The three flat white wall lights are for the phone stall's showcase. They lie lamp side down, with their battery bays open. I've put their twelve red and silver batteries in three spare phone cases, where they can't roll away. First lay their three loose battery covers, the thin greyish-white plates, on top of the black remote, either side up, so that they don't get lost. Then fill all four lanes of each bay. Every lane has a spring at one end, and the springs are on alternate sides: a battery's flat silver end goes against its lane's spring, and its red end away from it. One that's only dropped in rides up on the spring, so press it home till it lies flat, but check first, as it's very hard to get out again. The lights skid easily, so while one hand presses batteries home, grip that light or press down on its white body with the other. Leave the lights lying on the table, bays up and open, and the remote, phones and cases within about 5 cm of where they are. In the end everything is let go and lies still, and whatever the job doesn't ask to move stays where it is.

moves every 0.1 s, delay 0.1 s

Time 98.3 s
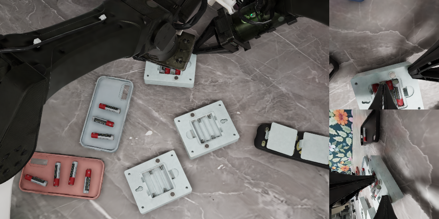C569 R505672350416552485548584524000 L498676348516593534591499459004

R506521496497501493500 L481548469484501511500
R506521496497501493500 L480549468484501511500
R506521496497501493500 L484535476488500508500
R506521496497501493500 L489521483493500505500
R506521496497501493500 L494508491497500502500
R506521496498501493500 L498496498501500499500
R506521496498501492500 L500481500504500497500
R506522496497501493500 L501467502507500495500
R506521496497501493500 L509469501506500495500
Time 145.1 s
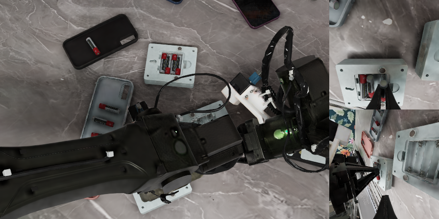C569 R512663294417554489551583523000 L493676287497598518593497536009

hold
hold
L500500499499500501506
L500500499499500501506
L500500499500500501505
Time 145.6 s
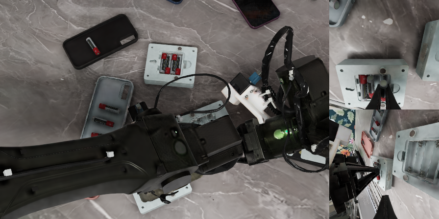C569 R512663294417554489551583523000 L493676287496598518593497536011

hold
L500498500
L500498500
L501498500
L501497500
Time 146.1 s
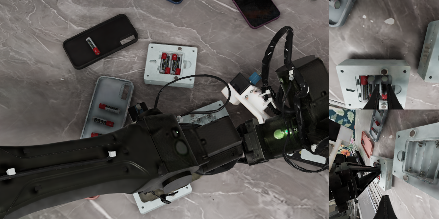C569 R512663294417554489551583523000 L493676287496598517593498536014

L498483502502497496500
L496468503504495492500
L481467503504490492507
L468470501503485493507
L454483500501482498500
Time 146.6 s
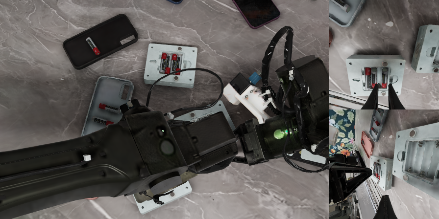C569 R512663294417554489551583523000 L491669287501598520591491540018

L448495498499481501500
L449500498500482501500
L450501498500482500500
L463500499501486499500
L464500500501486499500
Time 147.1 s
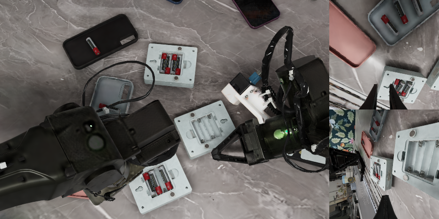C569 R512663294417554489551583523000 L472666286497598519579491560020

L461501500501486500500
L453502499501484500500
L463501498501488500500
L463502498501488500500
L461503499501487501500
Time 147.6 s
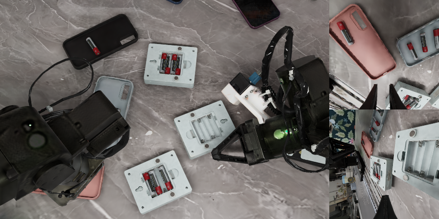C569 R512663294417554489551583523000 L457666287495598519566489574020

L453505498501484501500
L465503497501490501500
L471510497501491501500
L476516498501492501500
L476520499501491501500
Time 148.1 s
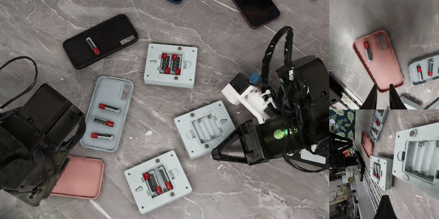C569 R512663294417554489551583523000 L443667286491598519550488586020

L481517502503492500500
L491510505504496499500
L495510505504497499500
L497511505504498499500
L495512504503497500500
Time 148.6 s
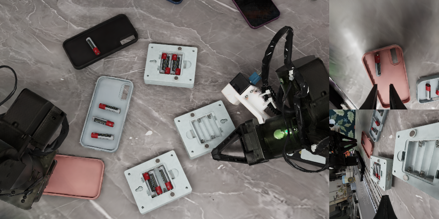C569 R512663294417554489551583523000 L438673285488598517542489590020

L495512504503497500500
L496511505503497500500
L496512504503496500500
L495512504503496500500
L496509504503497500500
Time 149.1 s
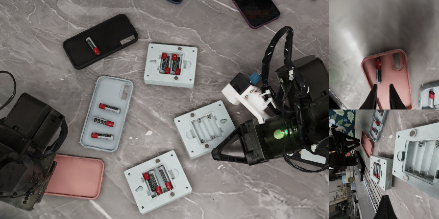C569 R512663294417554489551583523000 L437676285488598517539488591020

L497506504503498500500
L498503504
L497503502
L497503502
L497503502
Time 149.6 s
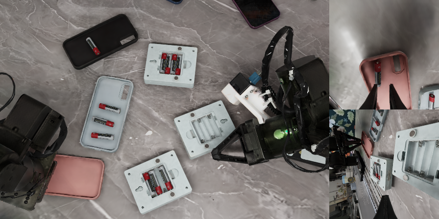C569 R512663294417554489551583523000 L436677286489598518538487592020

L497502502
L498501502
L499500501
hold
hold
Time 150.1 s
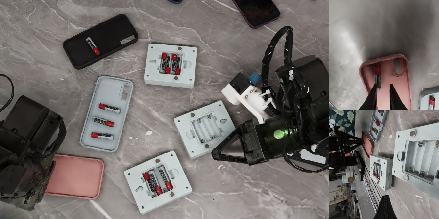C569 R512663294417554489551583523000 L436678286488597519537486592020

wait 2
L499506497494500503500
L499511495488500506500
L499514495485501507500
L501512498485501507500
L505507504490501504500
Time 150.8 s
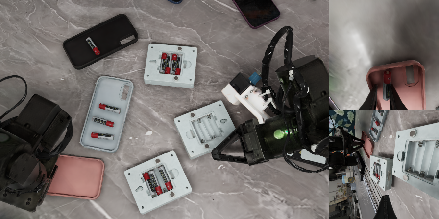C569 R512663294417554489551583523000 L434682283480598506537501593020

L505509502492502503500
L505509502495501501486
L505509502498501499486
L505509500499501498494
L504509497
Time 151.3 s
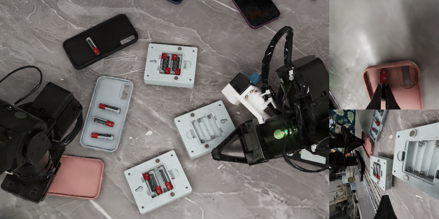C569 R512663294417554489551583523000 L434682284476597500537510592009

L503509497
L503509496
L504502499505500495500
L505495501513500491500
L506489504518500488500
L507483507520500487500
L510473503511505490500
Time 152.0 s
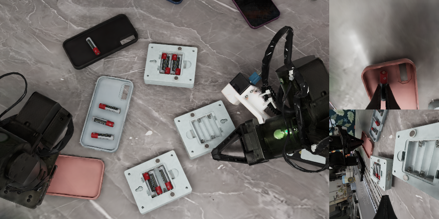C569 R512663294417554489551583523000 L435680286484598515538492592009

L511466496501511494500
L509474493495510498500
L519472493492515498500
L527474490491519498500
L528475490491518497500
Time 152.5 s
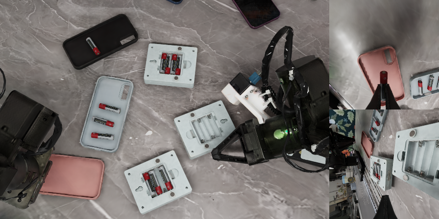C569 R512663294417554489551583523000 L439669287491597523545483588009

L534482493492517497500
L539491492492516497500
L546496493492518497500
L550496496493516495500
L552496499494515494500
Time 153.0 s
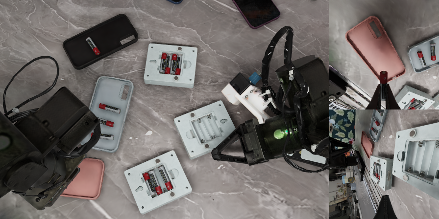C569 R512663294417554489551583523000 L452666284495599515566492575009

L555494501495515493500
L542494501496510493500
R494500494 L542496500496511493500
R489500489 L543496498495513494500
R484500484 L552496498495517494500
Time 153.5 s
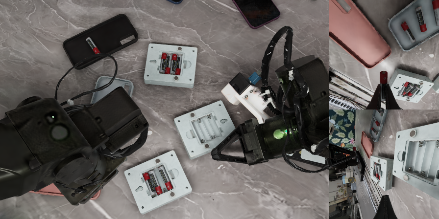C569 R511663294417554489551583522000 L467666284500599511577493564009

R489499489 L542496499496513494500
R488498492502503501500 L539498499496513493500
R487498494502503501500 L535499498496512494500
R486500490502502501500 L538500498495513494500
R487499493502503501500 L536500497496513494500
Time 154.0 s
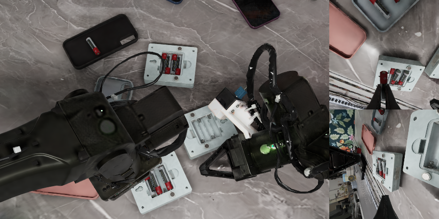C569 R506664287417554486551583522000 L481667284504600507585493552009

R490498497503503501500 L529499497496511495500
R492499500503503501500 L524501497497509495500
R494501501503503501500 L521502497497508495500
R495502500503503501500 L519503497497507495500
R496504499502502501500 L518504497497507496500
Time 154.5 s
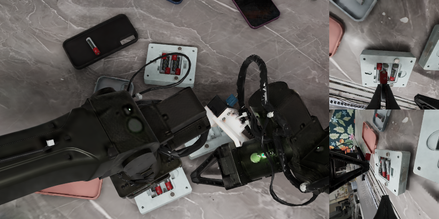C569 R503665285417554487551583522000 L488668284507600504590492544009

R496505499 L518504497497507496500
R496506500 L518504497497507496500
R496506499 L518502497497506495500
R497504500 L516500498498505496500
R498502501 L514498498498504496500
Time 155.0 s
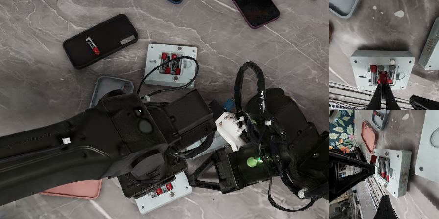C569 R502666284417554487551583522000 L490671284508600503592492539009

R499501501 L512497498498504496500
R499502501 L511497498498503497500
R500502500 L511497497498503497500
L510497497498503497500
L508497497498502497500
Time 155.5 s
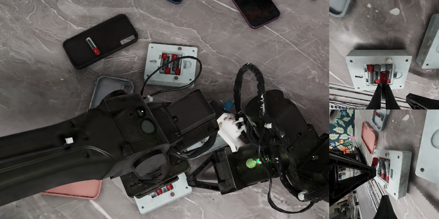C569 R502667284417554488551583522000 L492671284510600502592490538009

L505499498
L503499499
hold
hold
hold
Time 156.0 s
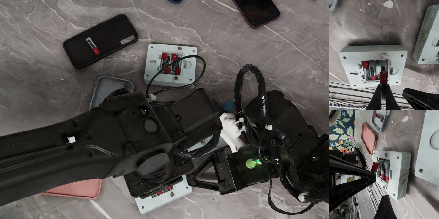C569 R501667284416554489551583522000 L494671283512599500592489537009

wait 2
L497505500499500502500
L496508501498499503500
L495510501498499504500
L495509501498499503500
L495507501498499503500
L495508500498499503500
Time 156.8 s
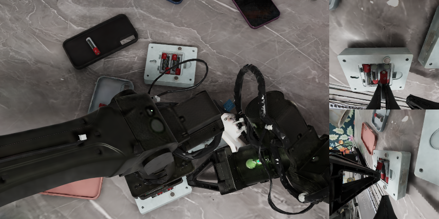C569 R502667284416554489551583522000 L493673283509600498593493536009

L495507500498499503500
L495506501499499503500
L496505501
L496504501
L496503501
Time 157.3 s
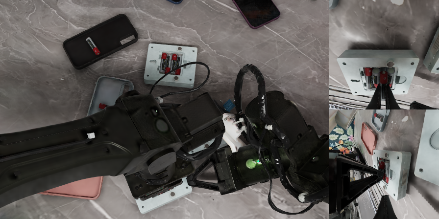C569 R502667284416554489551583522000 L492675282506600497593495536009

L496502502
L496502501
L496502501
L496502501
L496502501
L497502501
L497502500
L497502499
L497502499
L497502500
L498501500
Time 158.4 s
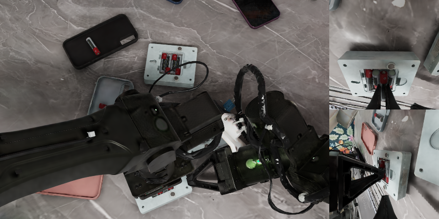C569 R502667284416554489551583522000 L492676283506600497593496537009

hold
hold
hold
L499500500499500500506
L500500500499500500506
L500500499499500500505
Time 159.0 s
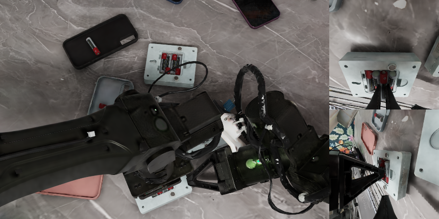C569 R502667284416554489551583522000 L492676283506600497593496537011

hold
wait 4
L503490500502500497500
L505482501503500494500
L506481501503500493500
L504480498503494492500
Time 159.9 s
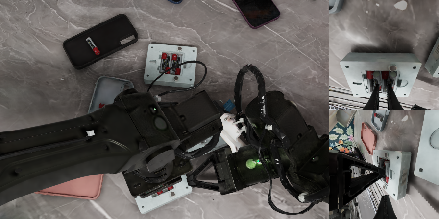C569 R502667284417554489551583522000 L492675283506600498593495538014

L501482494502488492500
L497488490500482493500
L497491489499479493500
L501493492499482494500
R497501499501500501500 L504496495499487495493
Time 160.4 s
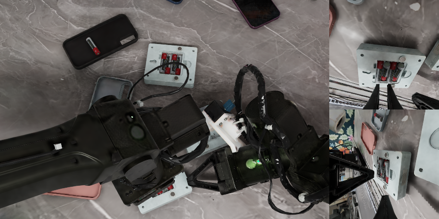C569 R502667284417554489551583522000 L489672280510599499586491551014

R495502498502500502500 L506498498499492497493
R493502498503500503500 L504501498499495498500
R492502500504501504500 L503503498499496500500
R491501503504502504500 L502505497499497501500
R493501505504503503500 L502505498
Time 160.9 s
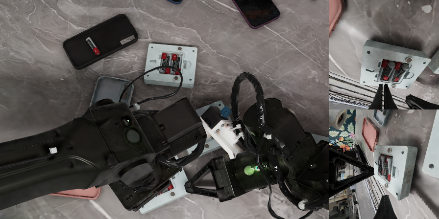C569 R500668281416553487549584524000 L488672280510599498581492558005

R494499507503503502500 L502503498
R496499508503503501500 L503500499
R497500507502503501500 L503500499
R497500507502503500500 L503500499
R497500507 L503500499
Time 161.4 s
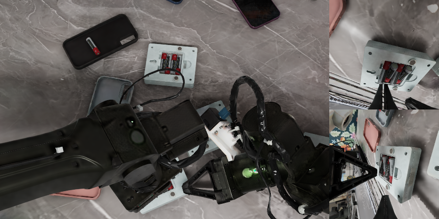C569 R499667281415551489547584526000 L488673279509600498581494558005

R498501505 L503500499
R498500504 L502500500
R498499503
R499499502
hold
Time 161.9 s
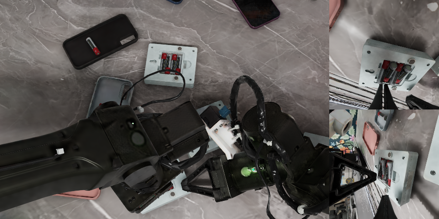C569 R499668282415552491548584526000 L489674279510600498580493559005

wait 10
R501505500498500499500
R502511499497500497500
R504514498496500496500
R504513497496500497500
R502508498497500498500
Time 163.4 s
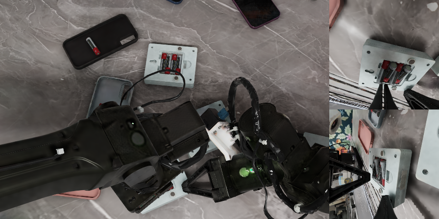C569 R499671282417554490551583523000 L489674279510599498580493559005

R504507498498500498500
R507510497497501496500
R508512496497501496500
R510514496496501494500
R512516495496502493500
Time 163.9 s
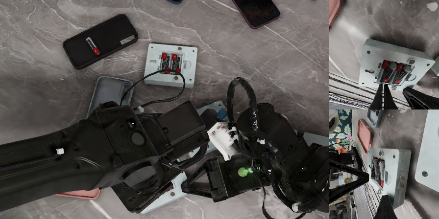C569 R499672282416554489550583523000 L489674279510599498580493559005

R514519494495502492500
R514519493495502492500
R514519493495502492500
R514519493495502492500
R514519493495502492500
R514519493495502492500
R514518493495502492500
R514518493495502492500
R514519493495502492500
R514518493495502492500
R513518493495502492500 L497507498498500503500
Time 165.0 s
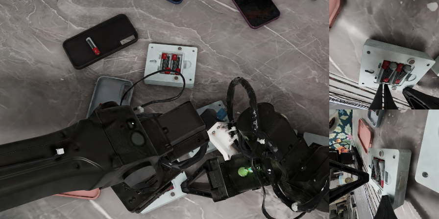C569 R499672282416553489550584523000 L489674279510599498580493559005

R513518493496502492500 L495515497496500506500
R513518493496502492500 L492520495495500508500
R513518493496502492500 L489524493495501510500
R513518493495502492500 L488522493496501509500
R513518493495502492500 L484522493496500510500
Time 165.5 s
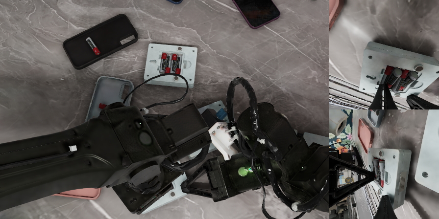C569 R499672282416553488550584523000 L488677278506600496581497559005

R513518493495502492500 L484522493495500510500
R513518493495502492500 L484520493496500510500
R513518493495502492500 L492508496498500504500
R513518493495502492500 L500496500500500499500
R513518493495502492500 L503486502502500495500
R513518493496502492500 L506475503505500491500
R513518493496502492500 L505478510505500492500
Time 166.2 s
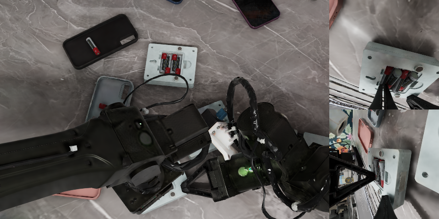C569 R499672282416553488550584523000 L489675278508600496580495559005

R513518493495502492500 L502487515503500496500
R513518493496502492500 L498498517
R513518493496502492500 L499501517
R513518493496502492500 L502500516
R513518493496502492500 L504500514
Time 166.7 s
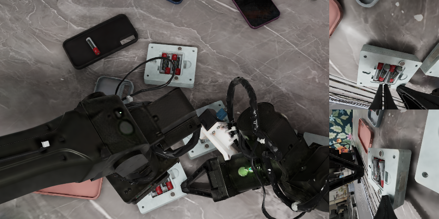C569 R499672282416553488550584523000 L488671283513599500579489560005

R513518493496502492500 L503502510499501502500
R513518493495502492500 L503505506498501503500
R513518493495502492500 L501508503498500503500
R513518493496502492500 L501507503498500503500
R513518493496502492500 L502504503
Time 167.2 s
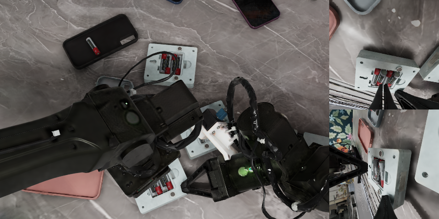C569 R499672282416553488550584523000 L488673285511599499580492559005

R513518493496502492500 L502503504
R513518493495502491500 L502501504
R513518493496502492500 L503501504
R513518493496502492500 L503501504
R513518493496502492500 L502501504
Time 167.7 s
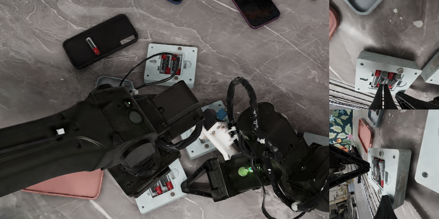C569 R499672282416553488550584523000 L488673285510599498580493559005

R513518493496502492500 L501500503
R513518493495502492500
R513518493496502492500
R513518493496502492500
R513518493496502491500
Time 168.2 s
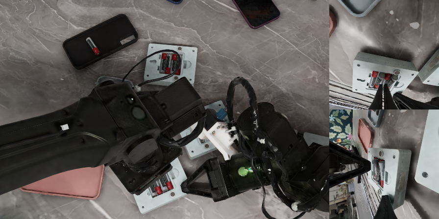C569 R499672282416553488550584523000 L489673286510599498580493559005

R513518493496502492500
R513518493496502492500 L498509498498500503500
R513518493496502492500 L495517497496500506500
R513518493496502492500 L492521494495500507500
R513518493496502492500 L491520493496501507500
R513518493496502492500 L488520492496501508500
R513518493495502491500 L485523490495501509500
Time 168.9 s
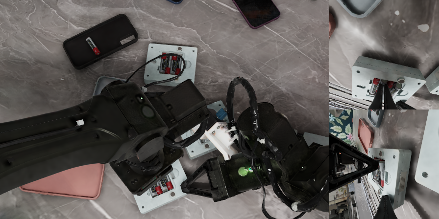C569 R499672282416553488550584523000 L488677285505600494580499559005

R513518493496502491500 L486521490496501508500
R513518493496502492500 L486521490496500507500
R513518493496502492500 L493509495499500502500
R513518493496502491500 L500496499501500497500
R513518493496502491500 L503485501504500493500
R513518493495502492500 L506475503507500490500
R513518493495502491500 L511476505507500491500
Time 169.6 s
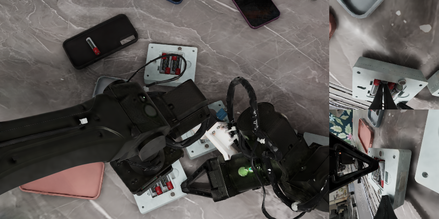C569 R499672282416553488550584523000 L488676285506600495581499559005

R513518493496502492500 L513484505505500494500
R513518493496502492500 L514494505502500497500
R513518493496502492500 L513497505
R513518493496502491500 L511500502
R513518493496502492500 L507503500499500500500
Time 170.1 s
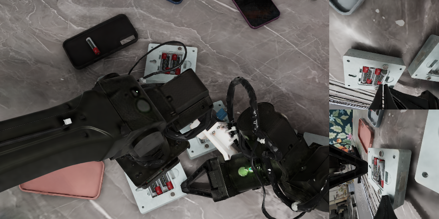C569 R499672282416553488550584523000 L492671288512599499580490559005

R513518493496502492500 L504506498499500501500
R513518493496502491500 L502508497499500502500
R513518493496502491500 L501507497
R513518493495502491500 L502504498
R513518493496502492500 L502502498
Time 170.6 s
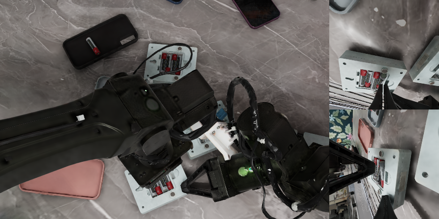C569 R499672282416553488550584523000 L493673288510599497581493559005

R513518493496502492500 L502501498
R513518493496502491500 L502501498
R513518493496502491500 L502501498
R513518493496502492500 L502501499
R513518493496502492500
R513518493496502492500
R513518493496502491500
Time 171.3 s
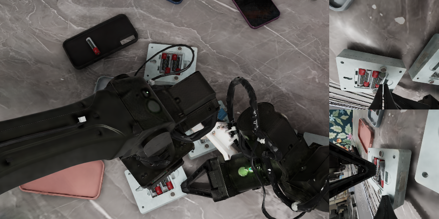C569 R499672282416553488550584523000 L494673288511599498581492559005

R513518493496502492500 L499501499
R513518493496502492500 L499501499
R513518493496502492500 L498501499
R513518493496502491500 L498501499
R513518493496502491500 L498501499
R513518493496502492500
R513518493496502492500
R513518493496502492500
R513518493496502491500 L498508498497500503500
R513518493496502491500 L495517497495500506500
R513518493495502492500 L492522496495500508500
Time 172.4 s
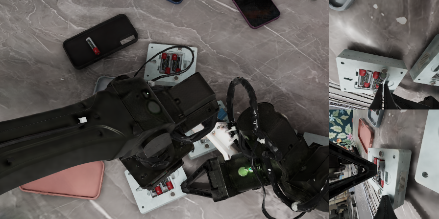C569 R499672282416553488550584523000 L493674287509600497580494559005

R513518493496502492500 L490522495495500509500
R513518493496502491500 L488519494496500509500
R513518493496502491500 L485522492495500510500
R513518493495502491500 L484523492495500510500
R513518493496502492500 L484523492495500510500
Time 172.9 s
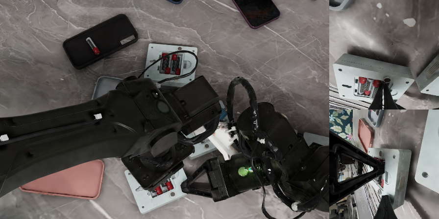C569 R499672282416553488550584523000 L493677287506600495581498559005

R513518493496502491500 L492510496498500504500
R513518493496502491500 L500496500500500499500
R513518493496502492500 L503485502503500495500
R513518493495502492500 L505474503505500492500
R513518493495502491500 L506475496505500492500
R513518493496502492500 L506479490504500493500
R513518493496502491500 L503490484502500497500
R513518493496502491500 L501496485
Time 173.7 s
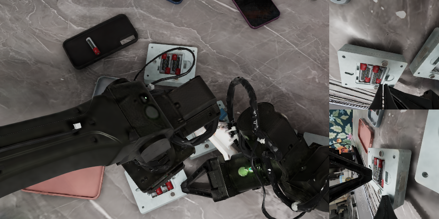C569 R499672282416553488550584523000 L494672285512599498581491558005

R513518493496502492500 L502495489
R513518493496502492500 L503493494502498497500
R513518493496502491500 L503495498501498498500
R513518493496502491500 L501498500
R513518493496502492500 L500502501500499500500
